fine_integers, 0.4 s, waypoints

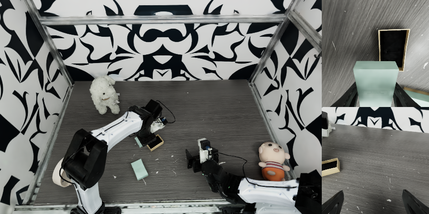R 250 -116 97, 91 23 -35, 25 -97 1, 90. L 319 120 76, 18 3 -98, -83 -53 -17, 50. Camera -104 56 876, 60 -1 -80, -1 -100 1
25013,-11615,9684,-24584,-3188,-17007,9007,31941,11980,7566,-26461,14537,-2151,5001

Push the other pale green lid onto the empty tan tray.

25016,-11612,9698,-24589,-3170,-17029,9054,30224,8227,8675,-25496,12515,-5992,4720
